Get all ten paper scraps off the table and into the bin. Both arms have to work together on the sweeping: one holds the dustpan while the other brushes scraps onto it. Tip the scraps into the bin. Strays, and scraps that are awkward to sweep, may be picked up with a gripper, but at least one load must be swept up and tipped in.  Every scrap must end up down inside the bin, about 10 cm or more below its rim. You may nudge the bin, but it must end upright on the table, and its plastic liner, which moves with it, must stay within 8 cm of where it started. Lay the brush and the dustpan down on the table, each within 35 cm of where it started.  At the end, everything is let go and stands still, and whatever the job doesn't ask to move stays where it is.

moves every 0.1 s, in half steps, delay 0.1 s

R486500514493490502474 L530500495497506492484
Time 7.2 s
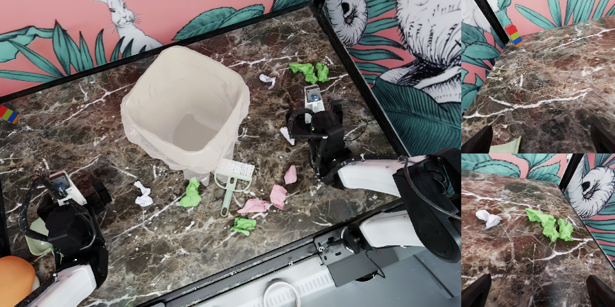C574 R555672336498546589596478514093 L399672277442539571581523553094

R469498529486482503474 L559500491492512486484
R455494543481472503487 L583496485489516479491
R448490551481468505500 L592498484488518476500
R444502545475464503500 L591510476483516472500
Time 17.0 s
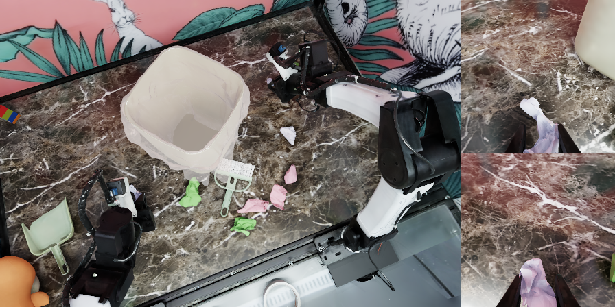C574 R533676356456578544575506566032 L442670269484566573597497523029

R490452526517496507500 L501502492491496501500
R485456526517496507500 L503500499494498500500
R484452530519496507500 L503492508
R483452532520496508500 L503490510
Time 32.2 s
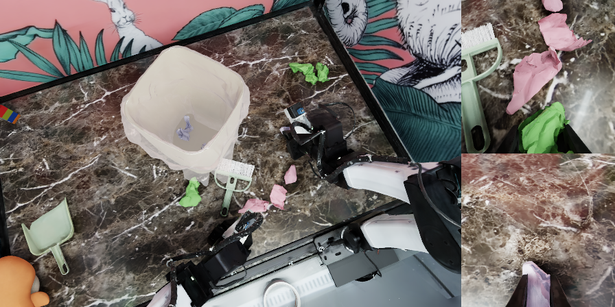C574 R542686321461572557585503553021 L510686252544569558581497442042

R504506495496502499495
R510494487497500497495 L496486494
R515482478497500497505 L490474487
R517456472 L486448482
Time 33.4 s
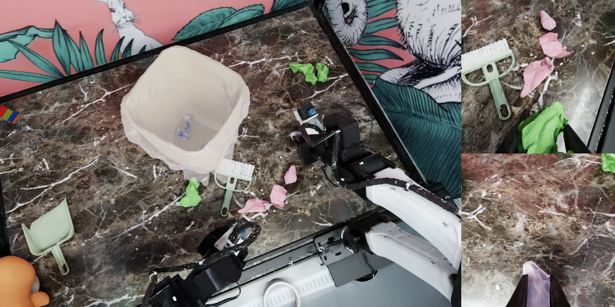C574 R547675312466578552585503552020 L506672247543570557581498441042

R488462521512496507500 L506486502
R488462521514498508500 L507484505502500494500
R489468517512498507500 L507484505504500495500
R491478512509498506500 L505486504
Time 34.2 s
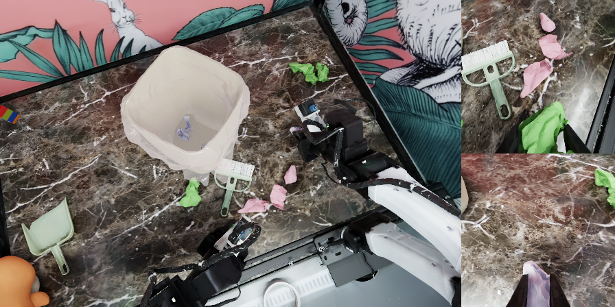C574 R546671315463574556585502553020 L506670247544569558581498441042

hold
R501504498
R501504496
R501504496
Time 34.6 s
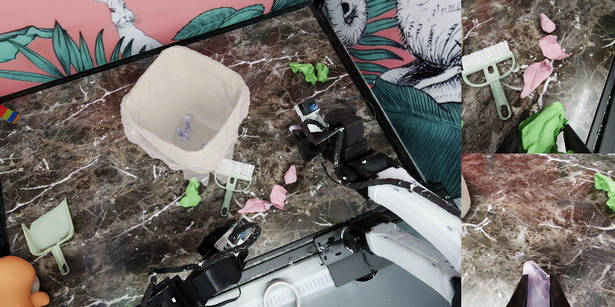C574 R546670315463573557585502553020 L506670247544569558581498441042

R501506496
R501506496
R501504496
R501504496
R501504496
R501504496
R501504496
R501504496
R487474501498498499500 L494472515
R473444504496496499500 L488442530497498501500
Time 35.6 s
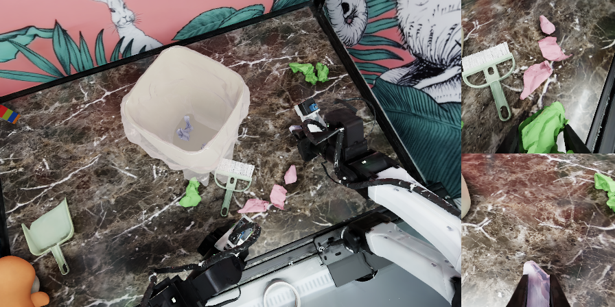C574 R546670315463574557585502553020 L507669247544568558581498441042

R456400515496494499500 L480404546495500502500
R443370521499494497500 L469388552491500505500
R443368514495496496500 L463392546487504512500
R448384506488498491500 L460406536483508517500
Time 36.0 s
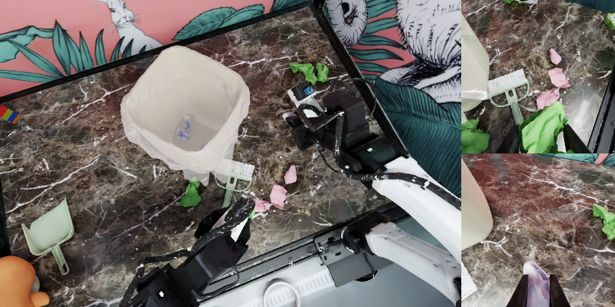C574 R535649319456569557581501559020 L506646260544564563584495446042

R454402501483498489500 L460416530480510518500
R458408503481498488500 L460426530477510519500
R466418500483500489500 L463430529475510520500
R468430498485500488500 L464428531475510520500
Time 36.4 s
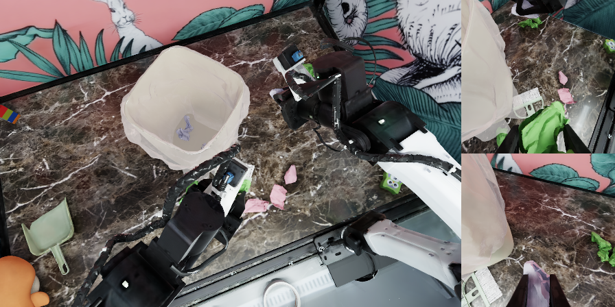C574 R525629323455571554578502563020 L502624271543565563585496447041

R481458493485502488500 L467444524476510518500
R490478494487502489500 L468464515476510517500
R498490493487504490500 L466490515474510516500
R497490497490504492500 L465500523475508514500
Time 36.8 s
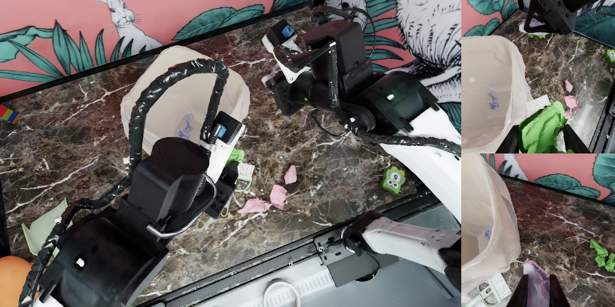C574 R522621323456574551577502564020 L497608280540569561585498447041

R492482499494502493500 L463510539479508511500
R489480500496502494500 L461516545481508510500
R487480501495502496500 L461528549482508508500
R487482501495502496500 L463534552484510509500
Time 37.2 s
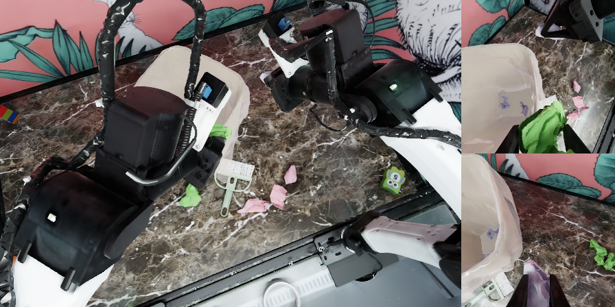C574 R520617323456575550576502565020 L491606291537572559586499448041

R485484500495502496500 L465548551484510507500
R481484499496500494500 L466558549485510505500
R478486500496500494500 L467568547486510503500
R478488500496500494500 L468568550489510502500
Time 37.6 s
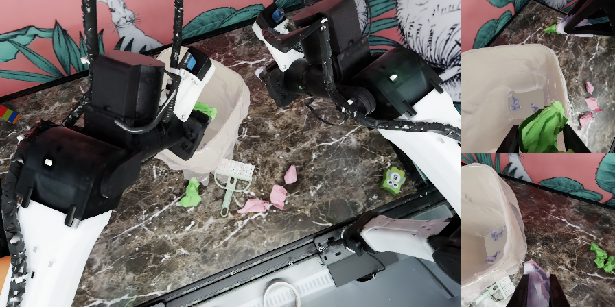C574 R517614323455575549575502566020 L485611299535575556586499448041

R478492500495502496500 L469566557491510501500
R477494499495500496500 L470562561494508500500
R475494499495500496500 L476554557494508498500
R474492501495500496500 L479548548496508499500
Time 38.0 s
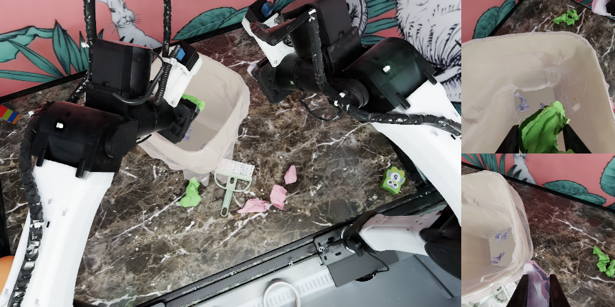C574 R513612324455576547574502568020 L478621309533578553586499449041

R473492498495500496500 L491530529497510497538
R475492499496500494500 L499518513497510497538
R473496498496500494500 L503508503497508497522
R471498497496500494500 L504510500497506497500
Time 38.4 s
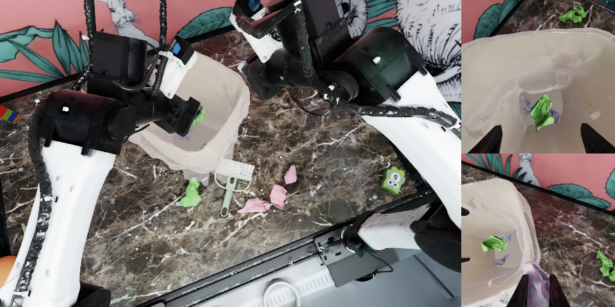C574 R508609324453576545572502570020 L477622313533578554585499448078

R468506494494498493500 L503516499495506496500
R464510492494498493500 L503518497494506498500
R458518488494494493500 L488506480498504495500
R452524486494494493500 L476492463502500494500
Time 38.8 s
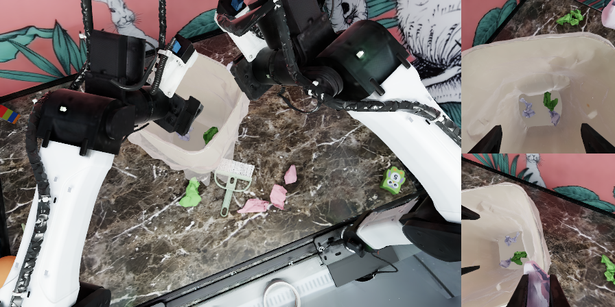C574 R502610322453577542569503572020 L477623312536577553584498446078

R445532481495492491500 L462470442507498494500
R440536479497490492500 L460428433518496492500
R434542476497488492500 L462402432528496489500
R429544479498488495500 L462408432526496489500
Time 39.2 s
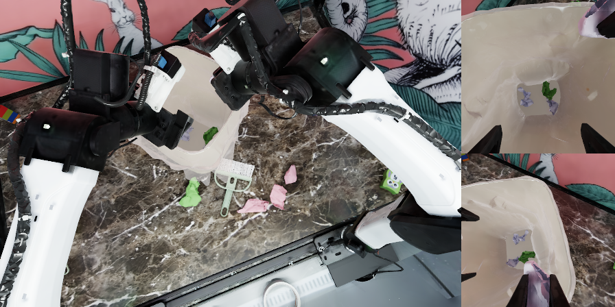C574 R493616318453580536563503578020 L471620303536576555586497448078

R424544481498486495500 L463434434521496489514
R421546482498486495500 L463456436519498490514
R430536486499488497500 L467484436517498489508
R440524487502490501500 L471496437520500488500
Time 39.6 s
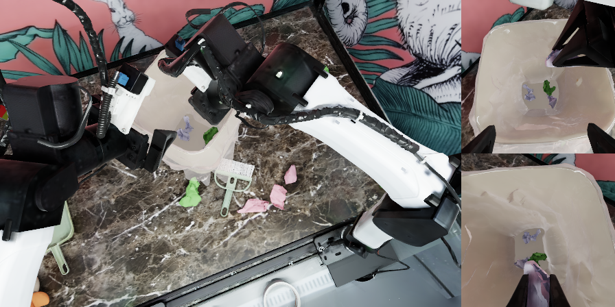C574 R483624314453584529557503582020 L464613293538569562587497451092

R461506495504494501538 L476512439522500487500
R474496501503498503538 L481520445527502487500
R483496504504500501522 L490532453527502487500
R485498505 L497536463529502488500
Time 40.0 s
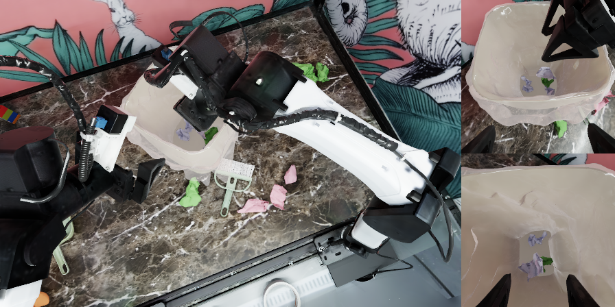C574 R479625313452583529555503584057 L459621281540563567588495452092

R486500503 L508540473528502489500
R486500503 L514544480528500489500
R513484501500498500500 L520548486526498489500
R540468501500496500500 L525550491524498488500
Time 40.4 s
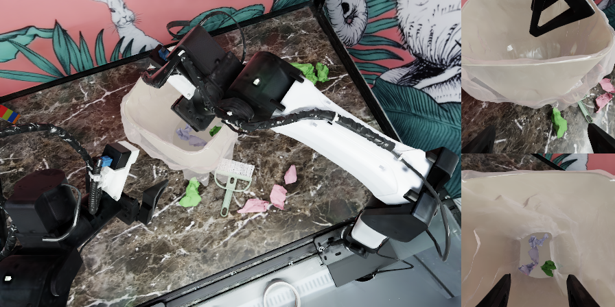C574 R478625313452583529554503584057 L459633275542556571587496452092

R567452498499494497500 L526548493524496488500
R588438494499494497500 L528548494526496489500
R598428491498492499500 L524548492526492489500
R599430487500490500500 L522546494526490489500
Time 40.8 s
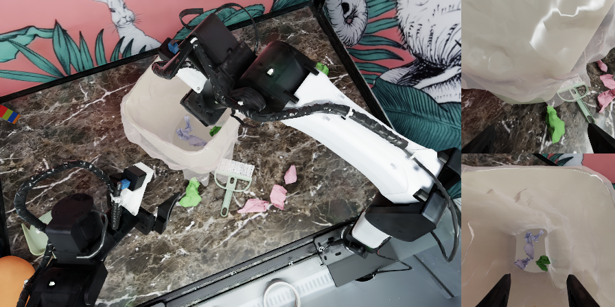C574 R486620315453583528554502584057 L464648271545551573587494450092

R596446490498488499540 L520540497526490489500
R593464493495488496540 L517536500528490489500
R590480501495488496522 L516530504526490489500
R588490505495488496500 L514530503523490490500
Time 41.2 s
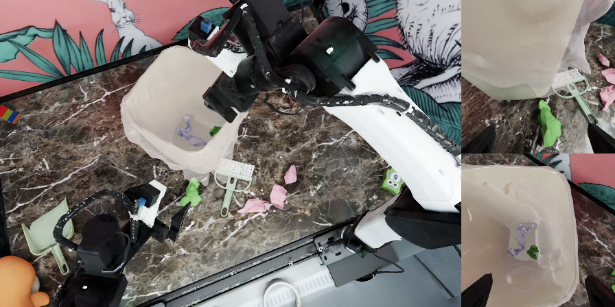C574 R499614318452583528552502585097 L468660268546545577587494451092

R588500511494488498500 L511524504523490490500
R589512515494486498500 L509518504523490490500
R582522515493486497500 L509512504523490490500
R575530516493484497500 L509502504521490491500
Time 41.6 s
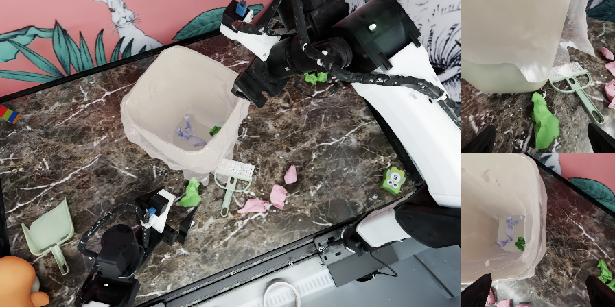C574 R514615327452584527551501586098 L470670266545541579588494452092

R569534516494484498500 L507496505521492491500
R564536517494484500500 L504492506521492491500
R559544519494484500500 L500488504516492491500
R553548525495484502500 L500480504514494492500
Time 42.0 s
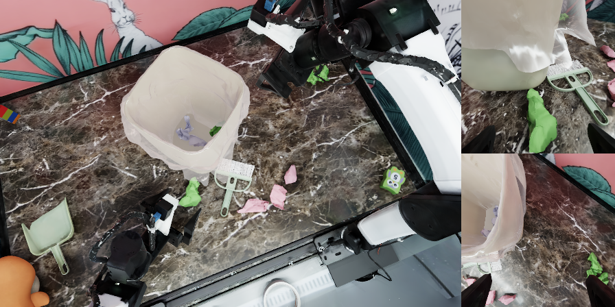C574 R524619332453585525549501587098 L472673266545538581588495453092

R546556526495484502500 L500470506514494492500
R541566531495486502500 L499480504510494495500
R536572534495486502500 L498486499506496496500
R536572535495486502500 L497492497503496497500
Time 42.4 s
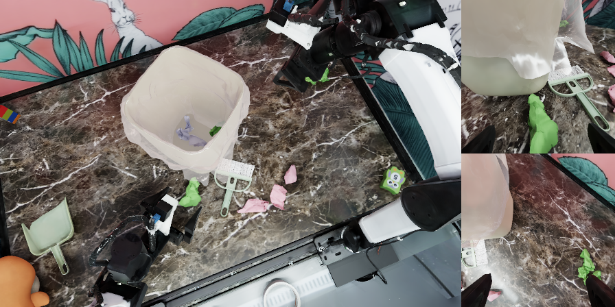C574 R533629340453585523545501589098 L472670267545533583589495454092

R535572537495486502500 L497496497
R537572538494486504500 L499496497
R538574534494486504500 L500494500
R539574532494488504500 L500494500
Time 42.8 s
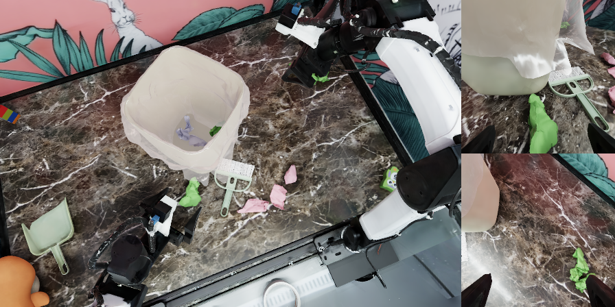C574 R540639348453586521542501591098 L472670267544532584589495455092

R538574530494488504500
R536572529494488504500
R538572530491488505500 L500504500
R538572530491488505500 L501506498
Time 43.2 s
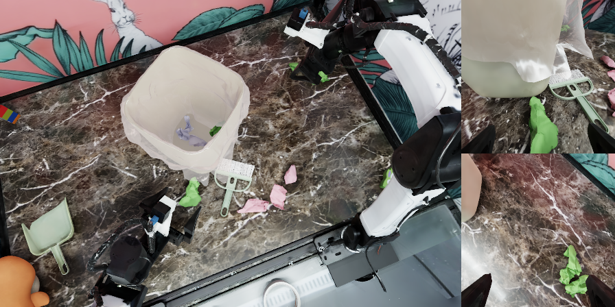C574 R545649355453586519540501592098 L471669267544531584589495455092

R539566532493488506500 L500506500
R538558534498488506500 L501506498
R534552533498488506500 L501506498
R523536518497490507500 L500504500
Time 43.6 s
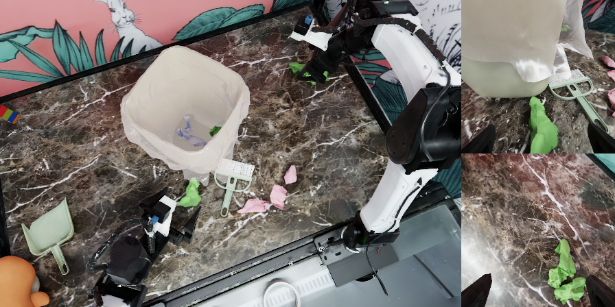C574 R553660362454587517537501593098 L471669267544531584589495455092

R518532514495492507500 L500504500
R517528507494492509500 L500504500
R518530509493494508500 L500504500
R518530503491494507500
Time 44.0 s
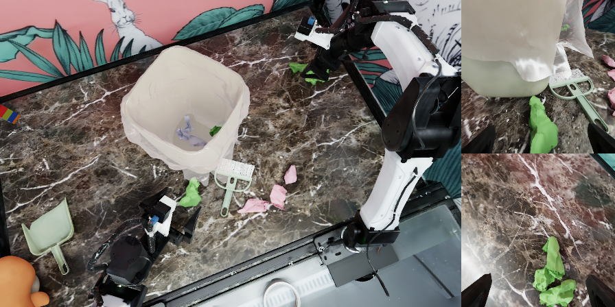C574 R556665367453587517534500594098 L471670267544531584589495455092

R514528497491496507500
R509522493491496507500
R508518490490496509500
R507516492490496509500
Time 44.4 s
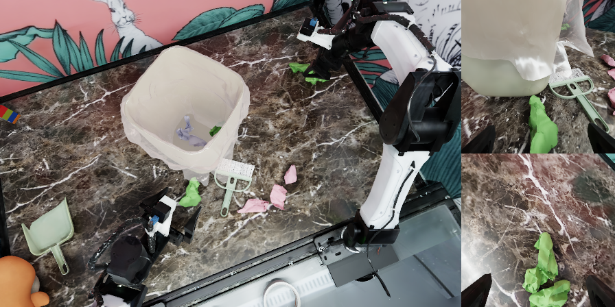C574 R558668370453587517533499595098 L471670267544531584589495455092

R508518490488496508500
R510518487488498508500
R507518481486498508500
R504516478486498508500
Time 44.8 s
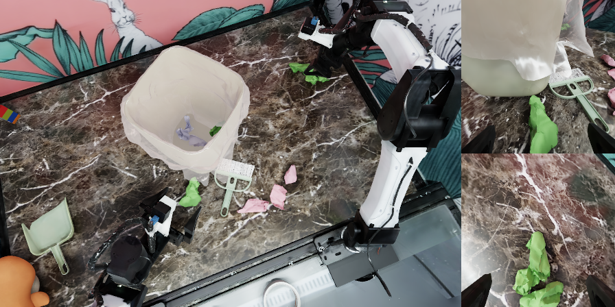C574 R560670372453587518532498595098 L471670267544531584589495455092

R502512477486498508500
R501510475486498508500
R501508475486498509500
R499508474486500509500
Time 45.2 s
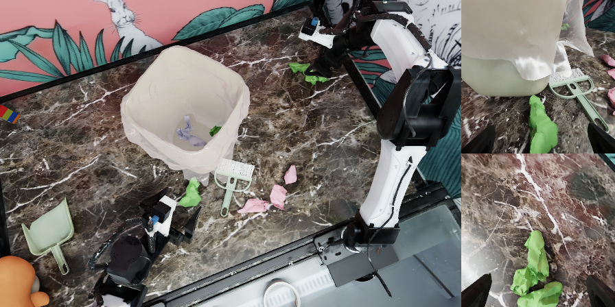C574 R560670373454587518531498595098 L471670267544532584589495455092

R499508474486500509500
R501508475486500508500
R500508478490500505500
R498508484492498503500
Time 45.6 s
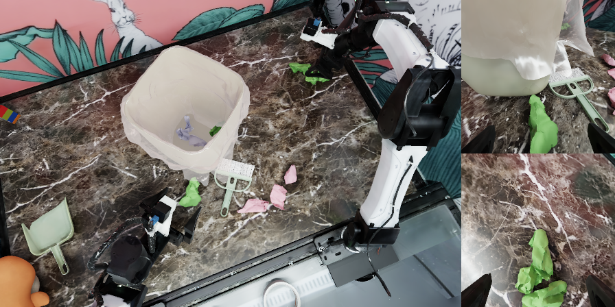C574 R560670371451586514532503595098 L471670267544532584589495455092

R497506490
R498506495
R501504498
hold
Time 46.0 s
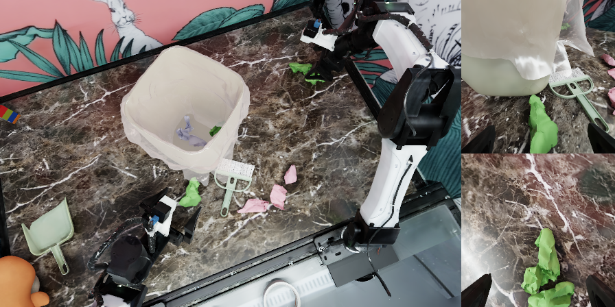C574 R560671369450586511531505595098 L471670267544532584589495455092

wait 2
R500510504 L505512510
R499524508 L512526520
R497534512 L516534530
R499542514 L521518538511500498500
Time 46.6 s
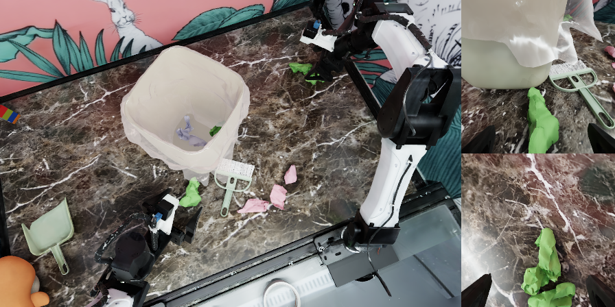C574 R560673370450586511531506595098 L472678267544539581589493455092

R493552512504502500500 L522510547519500495500
R489560511 L523510552519498495500
R489554513 L520510542519498495500
R490542520507502498500 L515500534519498495500
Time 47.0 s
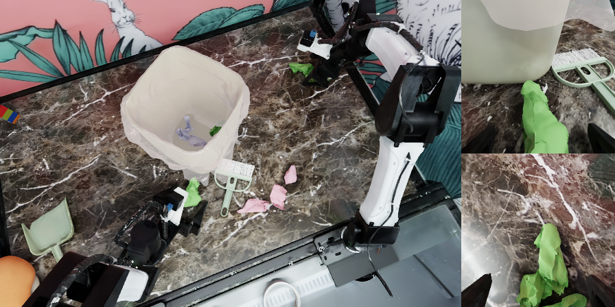C574 R560682369450586510531507595098 L475686273544538582589495455092

R490528520507502498500 L508496518515498495500
R490520513 L503498508509498495500
R490512509503502499495 L502498501504500495495
R491508505503502499495 L503500499501500496495
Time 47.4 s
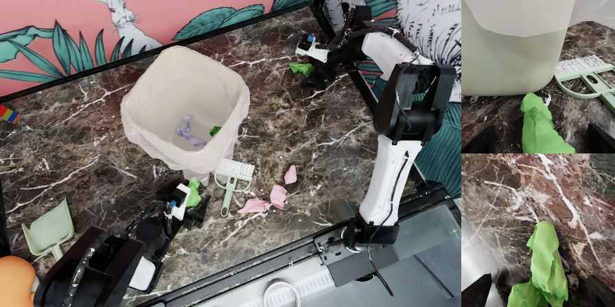C574 R560685371450586512531504595096 L476686276544532584589496455091

R490508505501502498490 L503500497501500498490
R490506503500502500490 L501502496501500498490
R490504505500502500490 L501502496499500497490
R490504505500502500490 L503502497499500497490
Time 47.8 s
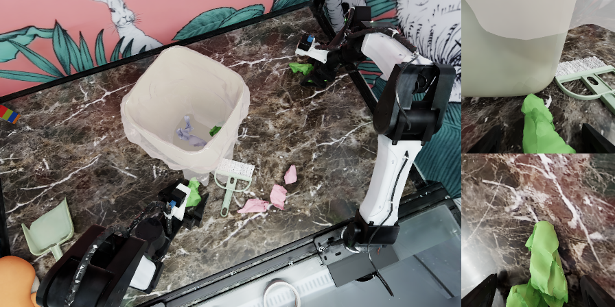C574 R560686371450586513531504595080 L476686276544531584589496455075

R490504503501502498490 L501502496498500499490
R495504502501502498490 L501502496498500499490
R499502502501500498490 L501502496498500499490
R504502500501500498490 L501502496500500500490
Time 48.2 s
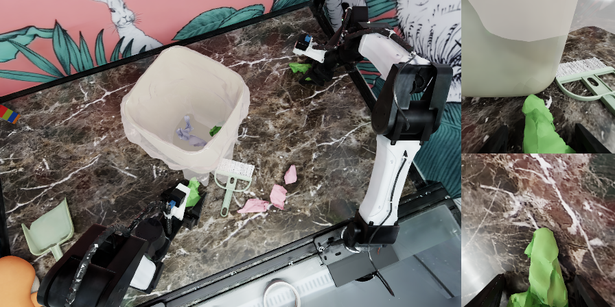C574 R558686372450585513532504595067 L476686276544531585589495456062

R503502497499500497490 L501502496499500502490
R503502497499500497490 L501502496499500502490
R503502497498500499490 L499502497499500502490
R503502497498500499490 L497502497498500499490
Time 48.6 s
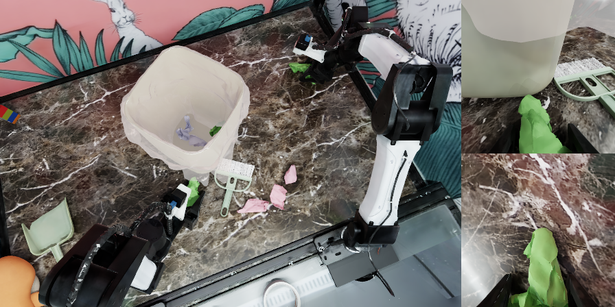C574 R558686372450585514532503595050 L477686276544531584589495455045

R503502497498500499490 L496502499498500499490
R503502497498500499490 L496502499498500499490
R503502497498500499490 L498502499500500500490
R503502497498500499490 L501502498500500500490
